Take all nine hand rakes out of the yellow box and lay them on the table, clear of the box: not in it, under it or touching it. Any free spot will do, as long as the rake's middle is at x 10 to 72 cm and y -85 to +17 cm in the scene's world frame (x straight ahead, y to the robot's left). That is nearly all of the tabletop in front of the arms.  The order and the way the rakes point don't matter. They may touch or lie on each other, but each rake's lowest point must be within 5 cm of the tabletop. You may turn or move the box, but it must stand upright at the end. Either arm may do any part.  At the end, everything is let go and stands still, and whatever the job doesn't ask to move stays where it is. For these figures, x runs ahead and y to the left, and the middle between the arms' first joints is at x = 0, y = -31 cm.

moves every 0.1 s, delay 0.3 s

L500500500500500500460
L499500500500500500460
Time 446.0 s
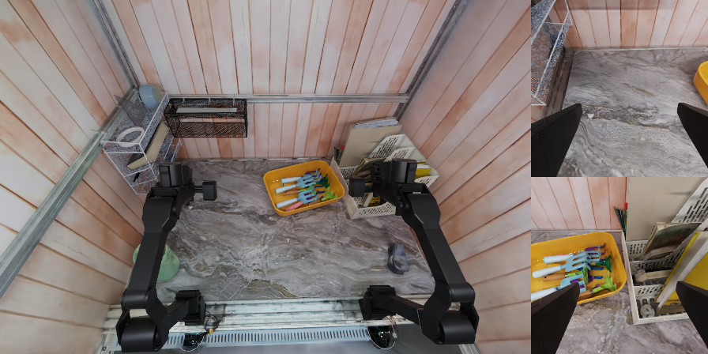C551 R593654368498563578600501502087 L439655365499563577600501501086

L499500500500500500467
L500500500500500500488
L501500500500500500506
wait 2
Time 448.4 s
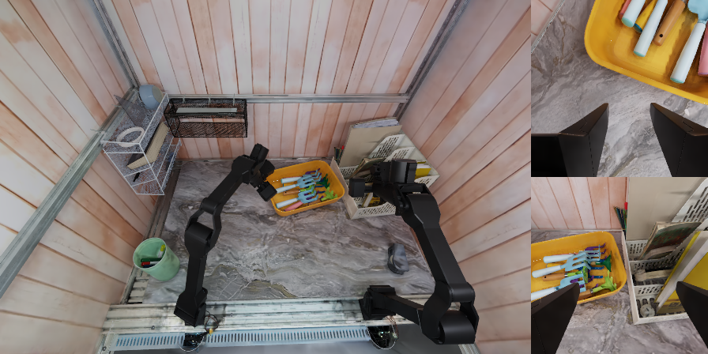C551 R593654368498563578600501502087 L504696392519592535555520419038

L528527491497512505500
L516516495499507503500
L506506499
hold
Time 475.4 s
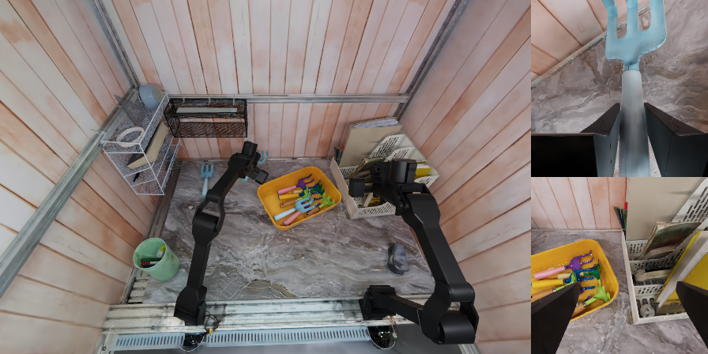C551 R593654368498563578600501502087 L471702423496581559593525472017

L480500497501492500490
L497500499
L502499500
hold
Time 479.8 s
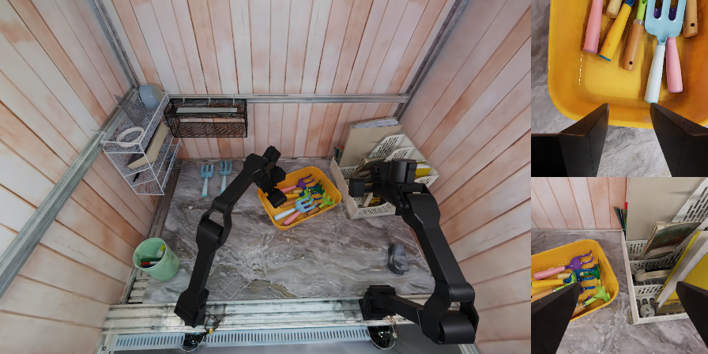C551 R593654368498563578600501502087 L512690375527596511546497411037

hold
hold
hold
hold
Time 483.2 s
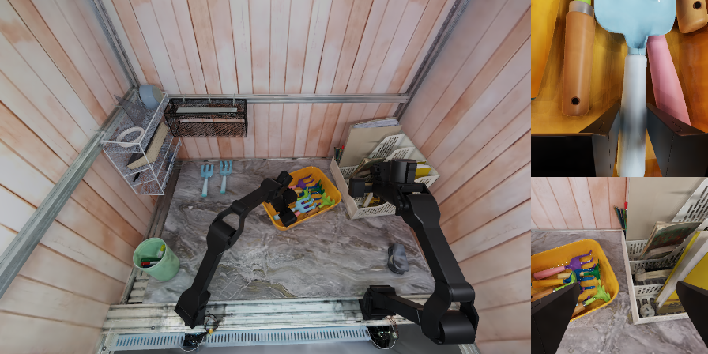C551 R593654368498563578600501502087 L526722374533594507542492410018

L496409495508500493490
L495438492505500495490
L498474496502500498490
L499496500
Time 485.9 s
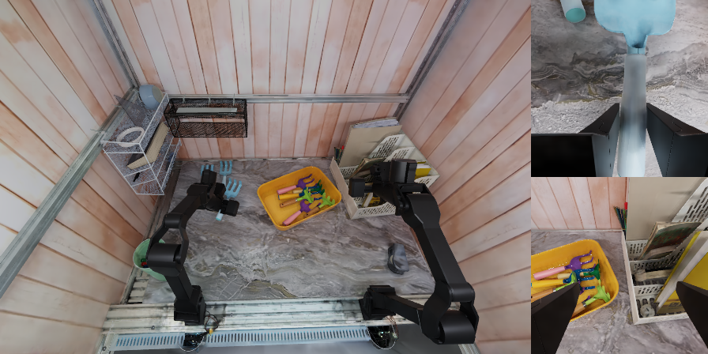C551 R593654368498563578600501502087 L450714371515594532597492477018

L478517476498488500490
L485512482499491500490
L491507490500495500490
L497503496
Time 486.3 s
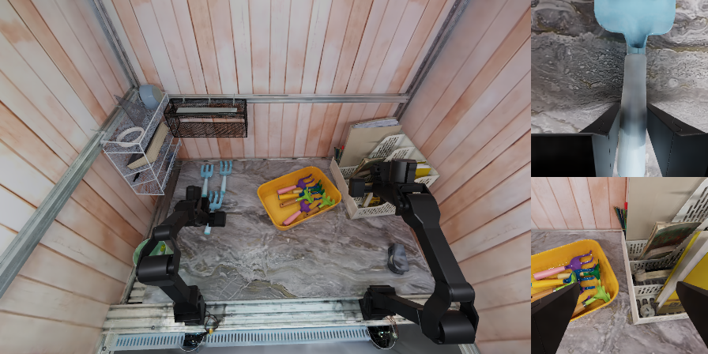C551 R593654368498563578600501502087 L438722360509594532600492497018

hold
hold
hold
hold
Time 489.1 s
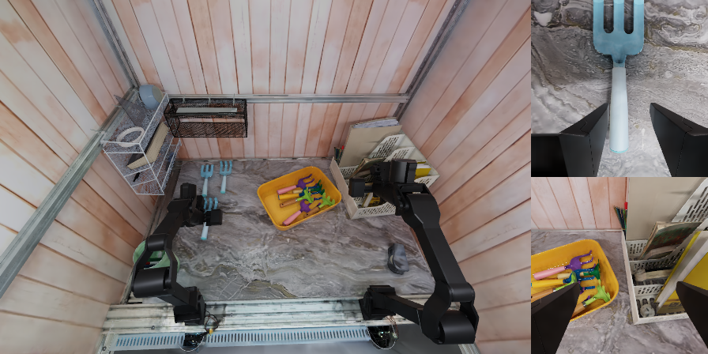C551 R593654368498563578600501502087 L439711360508594532600492498037

L577487540508538499500
L588487536509540499500
L594489528510540499500
L594492518510539498500
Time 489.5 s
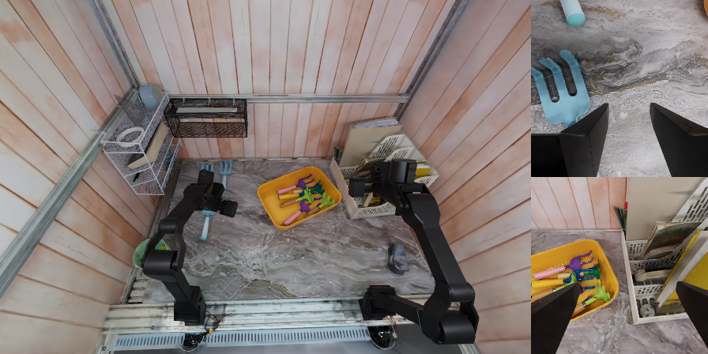C551 R593654368498563578600501502087 L463706376525591533588493454037

L589494508510536498500
L577496500509531498500
L559498496507523498500
L536498497504514499500
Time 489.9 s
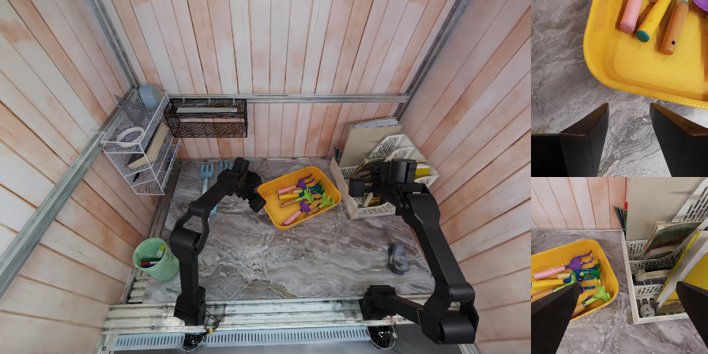C551 R593654368498563578600501502087 L501704385544586526551500414037

L514499499502505499500
L503500500
hold
hold
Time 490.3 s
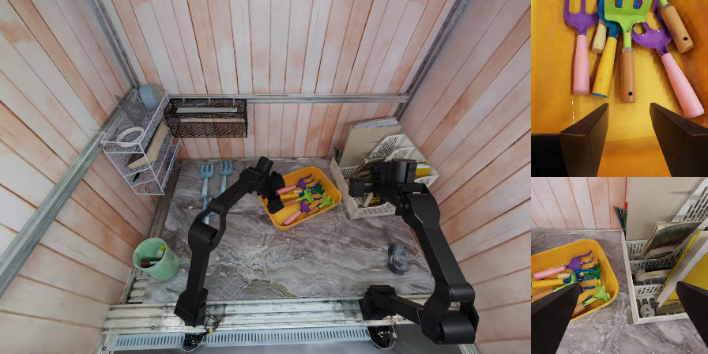C551 R593654368498563578600501502087 L517703384551584521531505405037

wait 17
L510511504499500500500
L532536512498500499500
L550559514496500498500
L543554510497499498500
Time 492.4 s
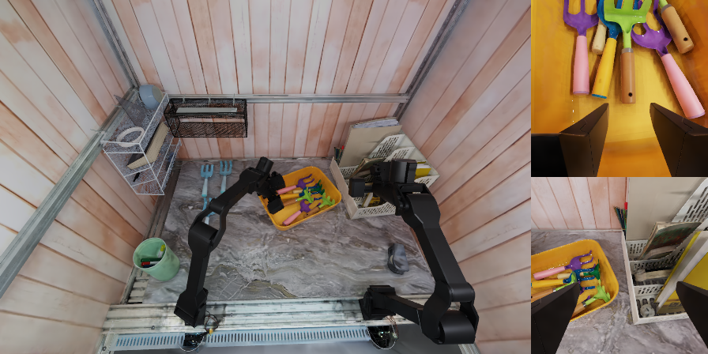C551 R593654368498563578600501502087 L518704384551583521531505405037

L520527504
L504504502
L499500502
hold
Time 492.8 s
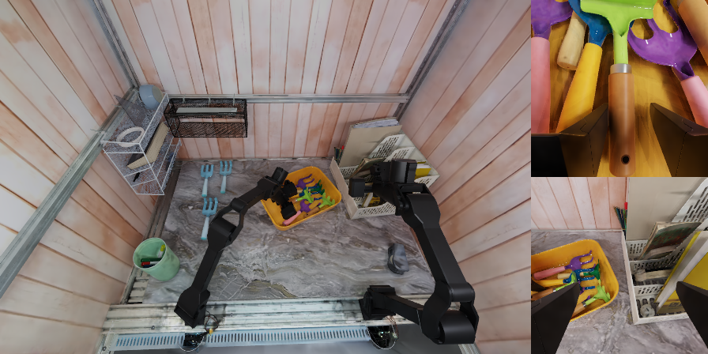C551 R593654368498563578600501502087 L533723387553583518532500405037

hold
hold
hold
L500500500500500500463
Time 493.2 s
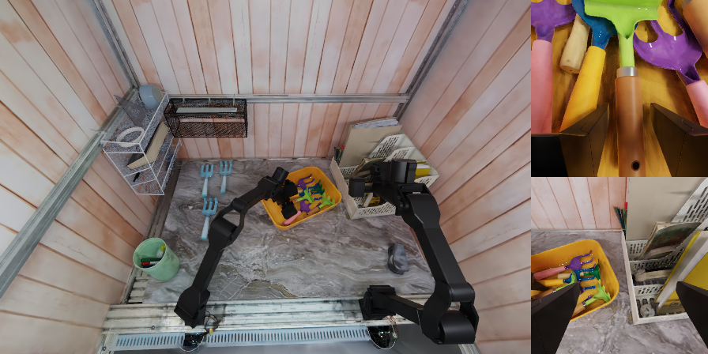C551 R593654368498563578600501502087 L533723388553583518533500405037

L500500500500500500463
L500500500500501500479
L500500500500500500483
L500500500500500500483
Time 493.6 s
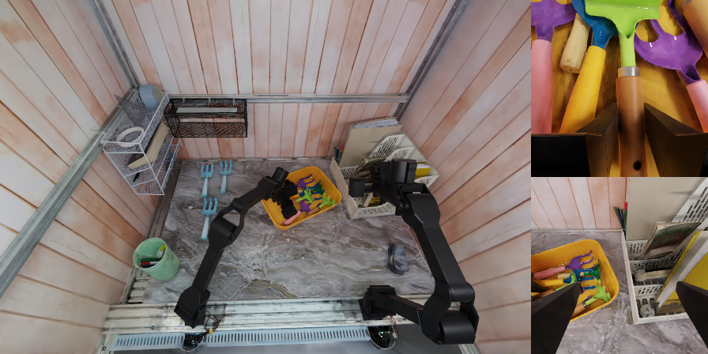C551 R593654368498563578600501502087 L533723388553583518533500405018

L501499499500500500483
hold
hold
hold
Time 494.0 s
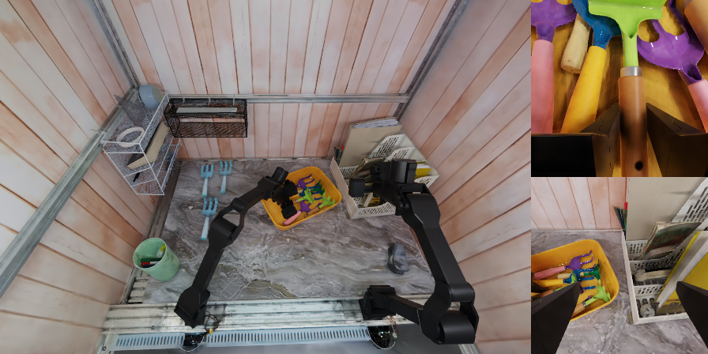C551 R593654368498563578600501502087 L533723388553583518532501405018

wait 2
L496488505501500499490
L488457514505500498490
L475420523510500497490
L466400522513500497490
L464406513512500497490
L474438504507500498490
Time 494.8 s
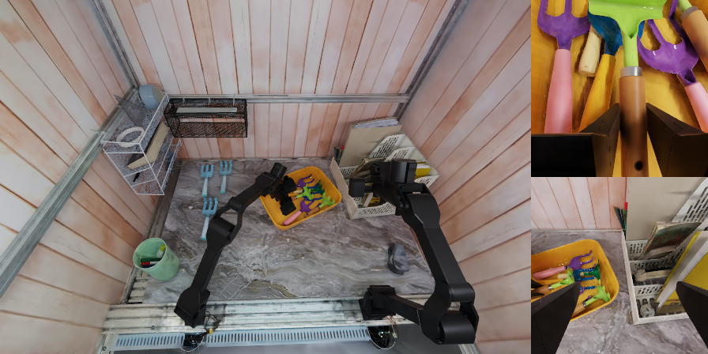C551 R593654368498563578600501502087 L527702394555580525532507406018

L489474501503500499490
L499496500
L500502501
hold
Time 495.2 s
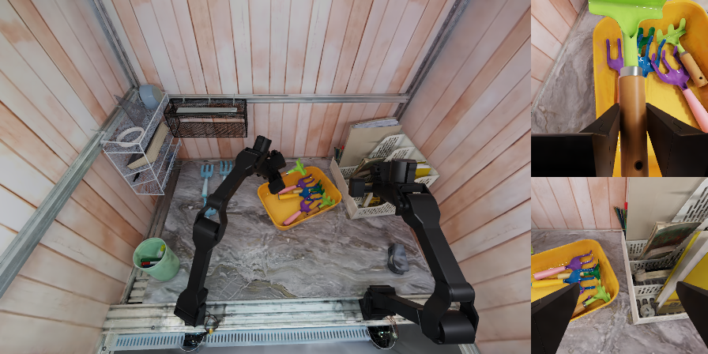C551 R593654368498563578600501502087 L518680397557576532532515407018

hold
hold
hold
L494506507499496500490
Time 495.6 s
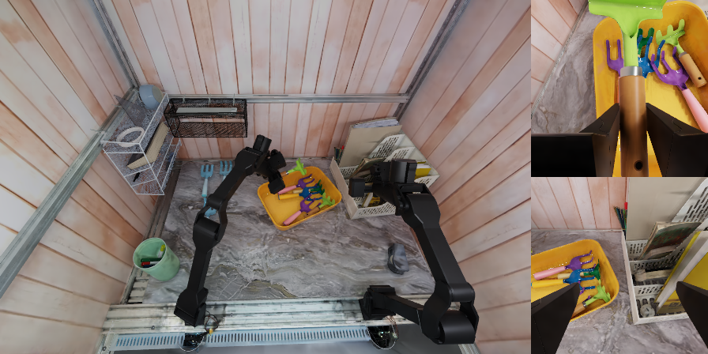C551 R593654368498563578600501502087 L519681397557576532532515407018

L479522524496487501490
L456541544493475501490
L435557556490465500490
L420566558490459499490
L414568551491458498490
L416563540493461498490
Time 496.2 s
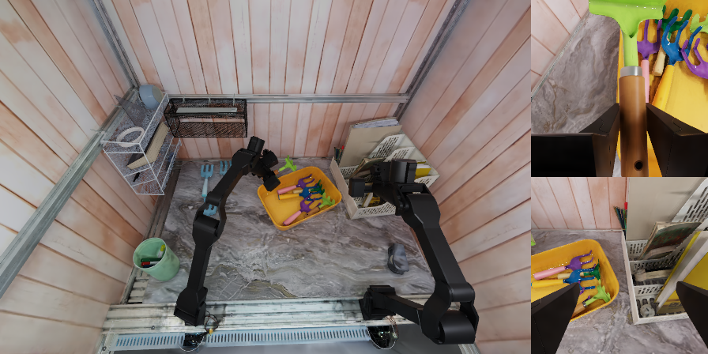C551 R593654368498563578600501502087 L503695411545579541559508420018

L429551526494468499490
L456531514497480499490
L483512505499493499490
L498503501
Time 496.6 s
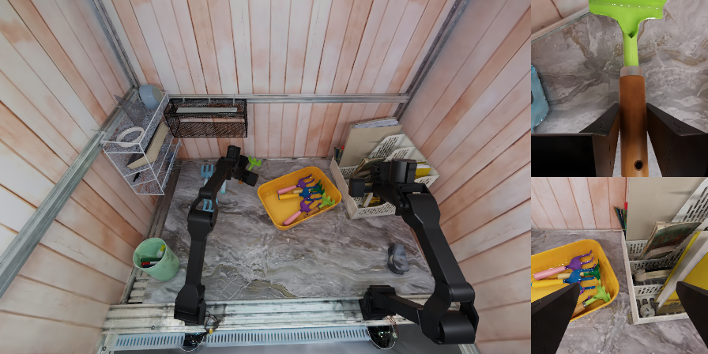C551 R593654368498563578600501502087 L469721427520584550592501462018

hold
hold
hold
hold
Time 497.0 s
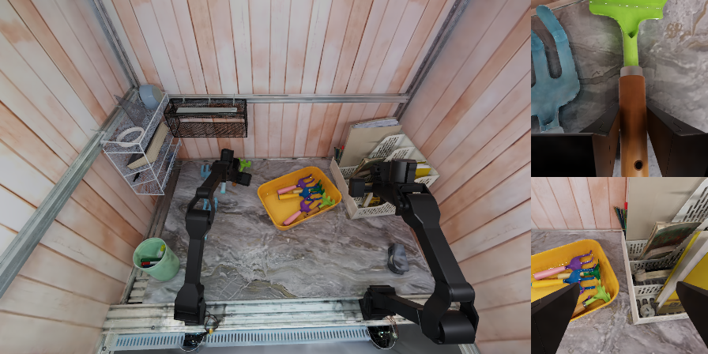C551 R593654368498563578600501502087 L465724428517584551595500468018

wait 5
L500498500500500500520
L500498500500500500520
L500493500501500500519
L500488500
L499484499
L499485499
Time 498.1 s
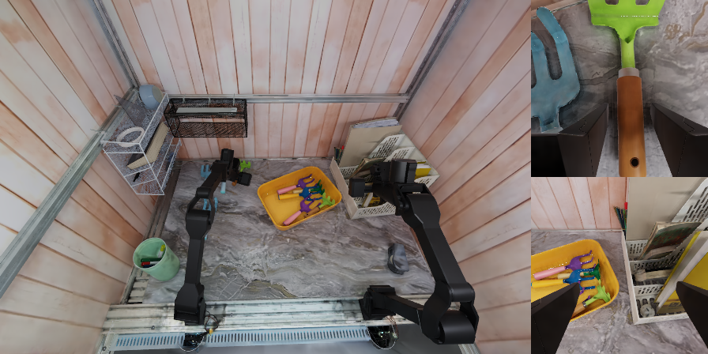C551 R593654368498563578600501502087 L465723428517584551595500468038

L499485499
L500488499501500500500
L500488499
L499487499
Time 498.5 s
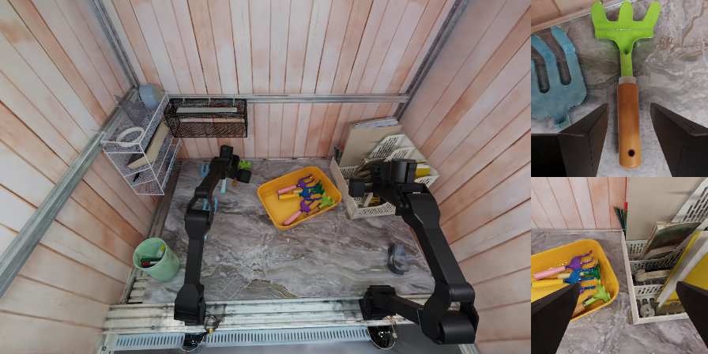C551 R593654368498563578600501502087 L465717428518584551595500467038

L500485499501500500500
L500485499
L500485500
L499487500
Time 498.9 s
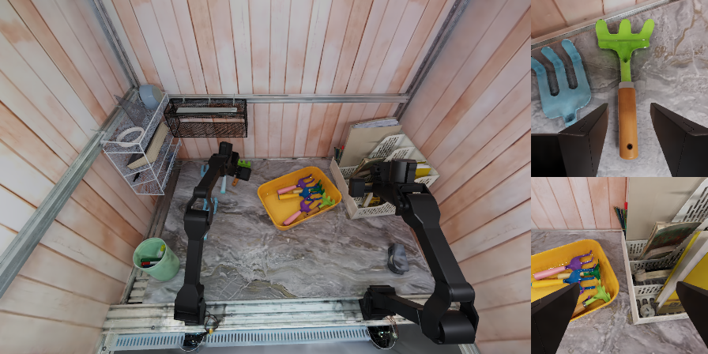C551 R593654368498563578600501502087 L465711428518583553594501467038

L499493500
hold
hold
hold
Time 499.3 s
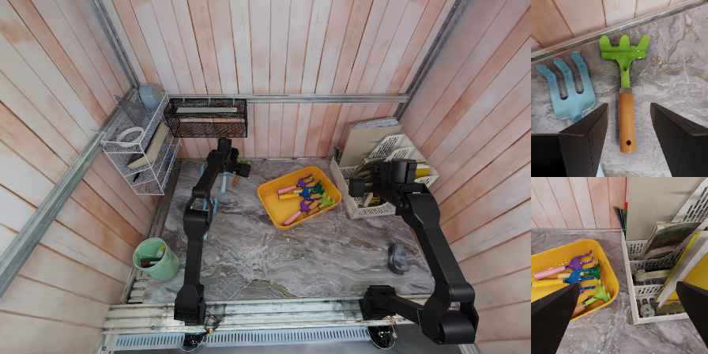C551 R593654368498563578600501502087 L465706428518583553594501467038

R500499500500500500460
R500500500500500500460
R499500500500500500465
R500501500500500500487
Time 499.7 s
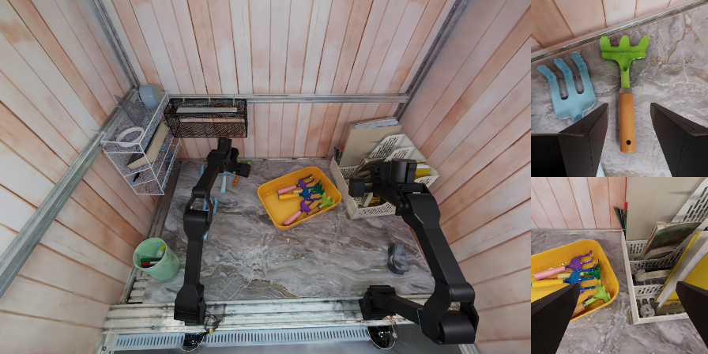C551 R593654368498563578600501502072 L465706428518583553594501467038

R500499500500500500507
hold
hold
hold
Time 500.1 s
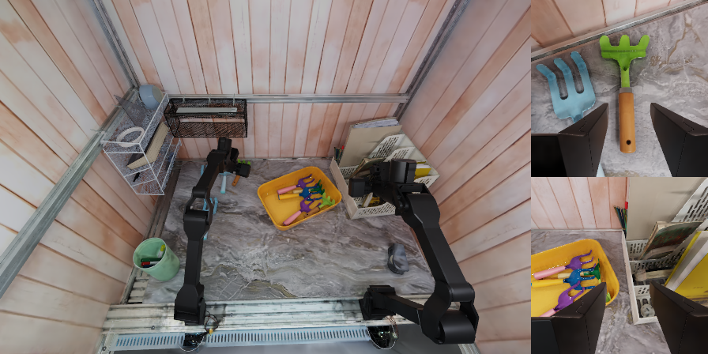C551 R593654368498563577600501502038 L465706428518583553594501467038

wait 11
R499501500
R497503503498501503500
R493509507494503506500
R490512511491505509500
R486515512488507510500
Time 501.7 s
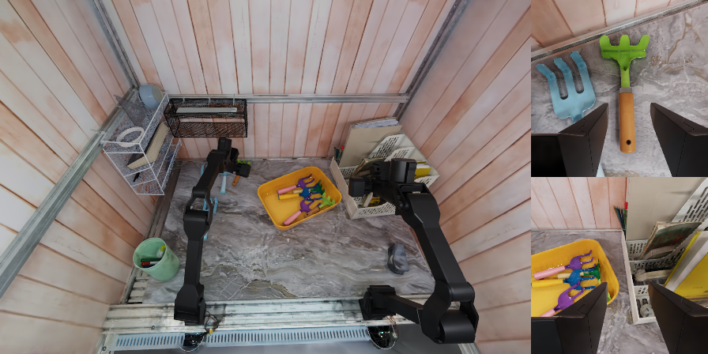C551 R593654369498564577600502502036 L465706428518583553594501467038

R484518514486509511500
R481523515484512512500
R478527516483513512500
R476530515482515511500
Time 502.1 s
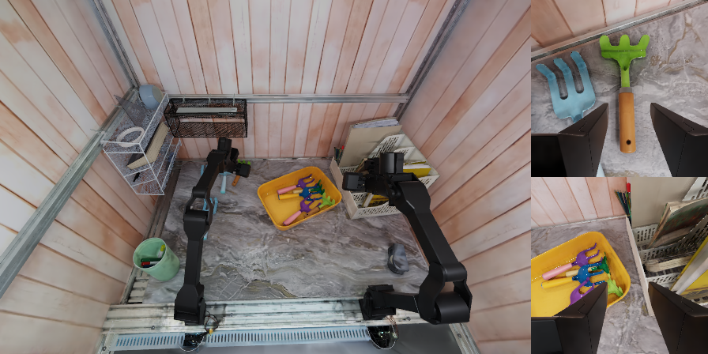C551 R588660373495575566599514491036 L465706428518583553594501467038

R475532513481516509500
R474533511481517507500
R473536509482518505500
R474536507483519503500
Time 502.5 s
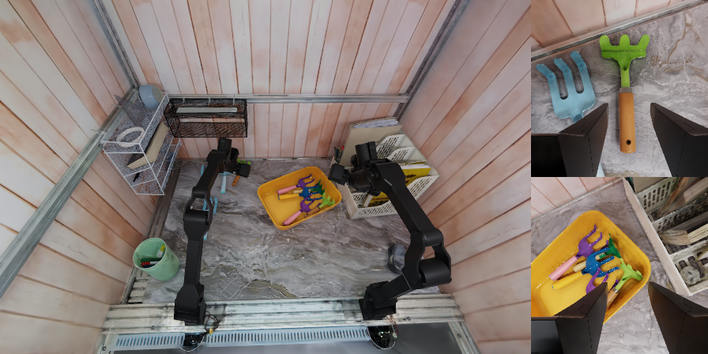C551 R578672379495589546591523466036 L465706428518583553594501467038

R474536503483518501500
R475533500485517500500
R478532499487517498500
R480529498489515497500
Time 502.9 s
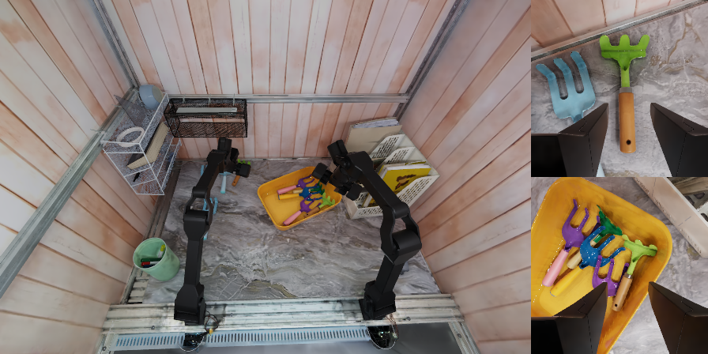C551 R567686381500597523578514439036 L465706428518583553594501467038

R484526497490513496500
R487521496493510496500
R491515497495507497500
R495508498497504498500
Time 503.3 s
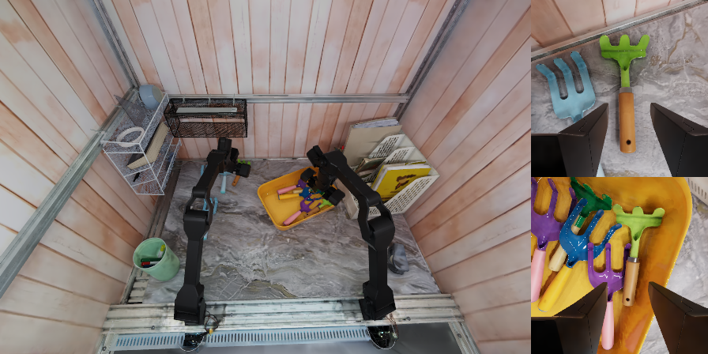C551 R559698380508600506564500423036 L465706428518583553594501467038

R498503500
hold
hold
hold
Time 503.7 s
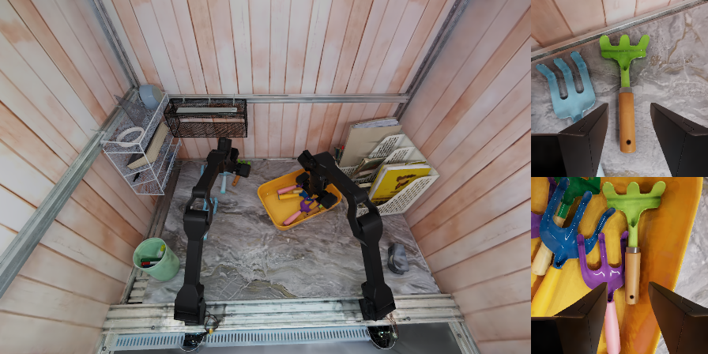C551 R556702379511599501558494419036 L465706428518583553594501467038

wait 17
R501512500498500502500
R507540499494501504500
R511560497492500507500
R510553495493500506500
R504525496497500503500
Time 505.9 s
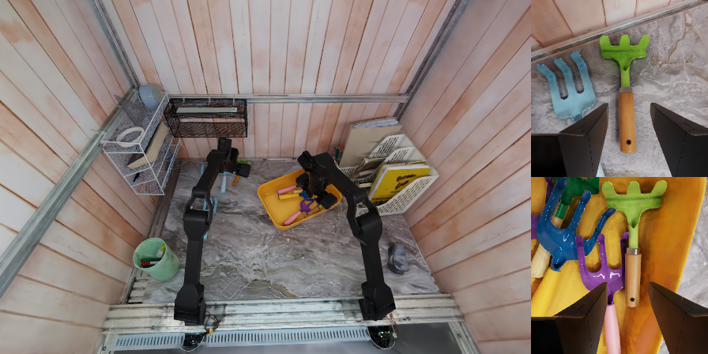C551 R557708379509600498558493419036 L465706428518583553594501467038

R500505499
hold
hold
hold
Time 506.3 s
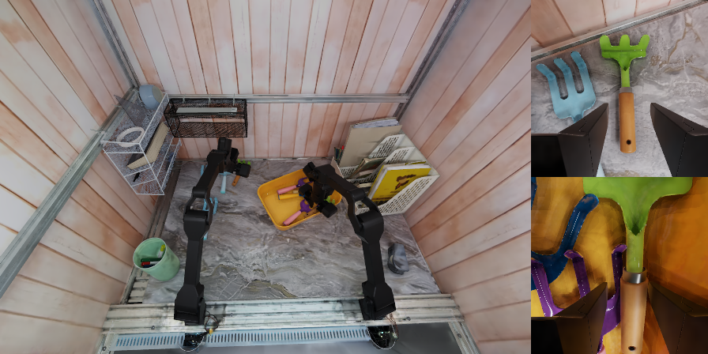C551 R560722377504600492558491419036 L465706428518583553594501467038

R501499499499500500464
R500499500500500500464
R500499500500500500478
R500500500500500500482
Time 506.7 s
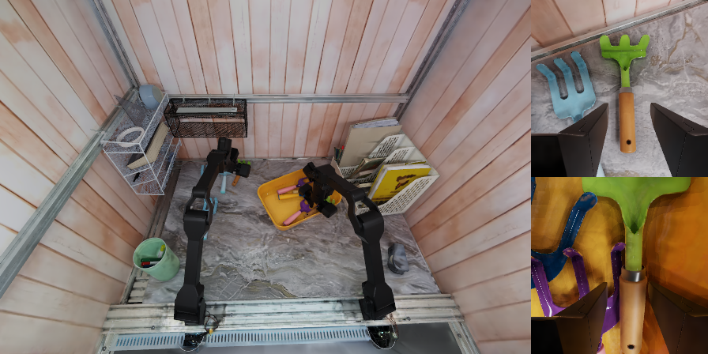C551 R560722377504600492558491419022 L465706428518583553594501467038

R500500500500500500482
R500500500500500500482
R500501500
R501482499501500501490
R504440494505500502490
R508409485508500502490
R509421483507500502490
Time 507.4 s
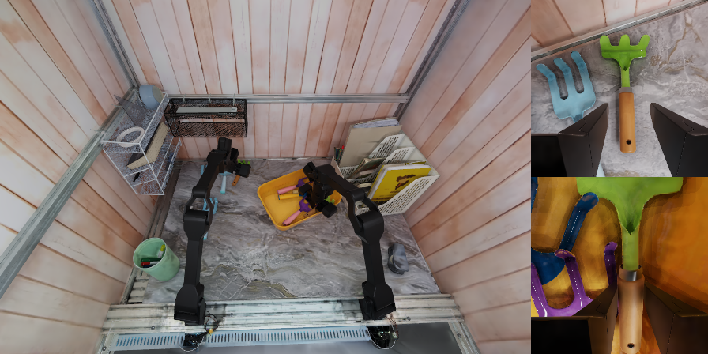C551 R560720377504600492558491419019 L465706428518583553594501467038

R505462489503500501490
R502492498
R501501500
hold
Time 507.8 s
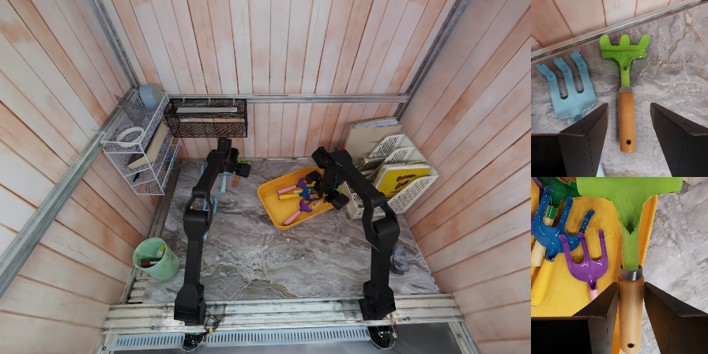C551 R563692372501600500558499418019 L465706428518583553594501467038

hold
hold
hold
R500500499
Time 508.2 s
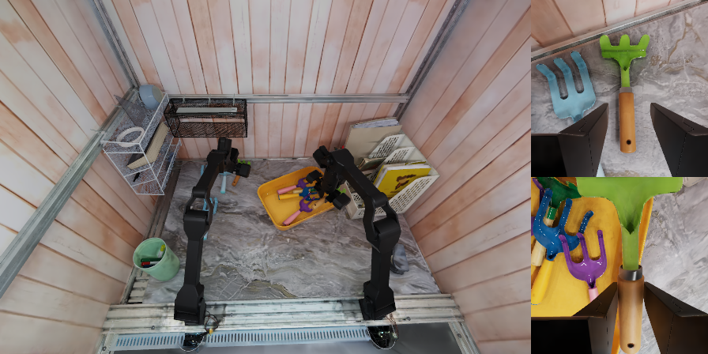C551 R563693372501600499558499418019 L465706428518583553594501467038

R501503495500501500490
R502505490499503500490
R504509486499505500490
R505512482499507500490
R505514477499508500490
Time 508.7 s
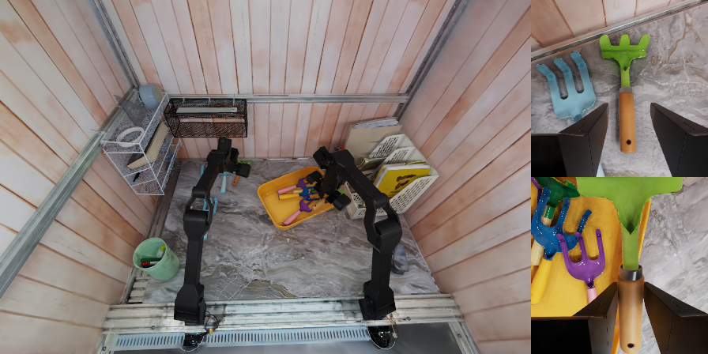C551 R563693370501600499557499418019 L465706428518583553594501467038

R507517472498509499490
R509519469498509499490
R510522465498510499490
R511525462498510499490
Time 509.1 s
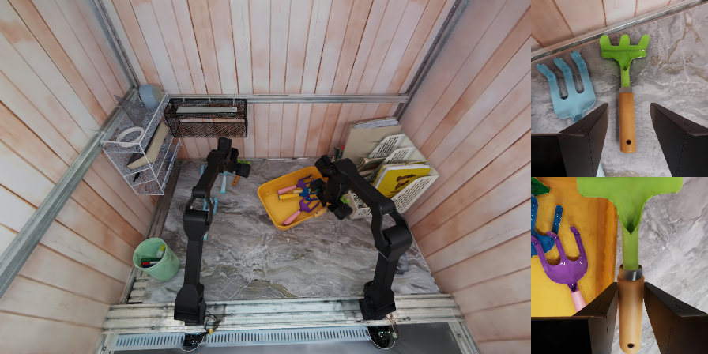C551 R565698361502600497548497412019 L465706428518583553594501467038

R512526461498510499490
R513526460498510499490
R513526460499509499490
R513525461499509499490
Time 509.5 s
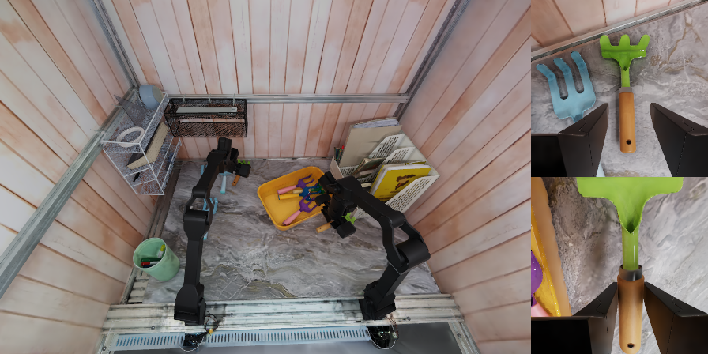C551 R570708346503600494536494407019 L465706428518583553594501467038

R512524465499508499490
R511521469499507499490
R509517474499506500490
R507513480499505500490
